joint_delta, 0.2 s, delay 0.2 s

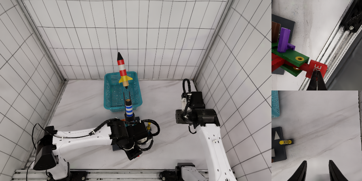R joints 0 61 68 -67 0 1, 247 -303 236, 49 0 -87, -1 -100 0, 39. L joints -73 100 86 -63 7 -14, 92 -58 149, -6 -25 -97, -86 -48 18, 0. Camera -123 -60 886, 65 0 -76, 0 -100 0

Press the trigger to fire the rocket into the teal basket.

R500500500500500500501 L499506498504505497500
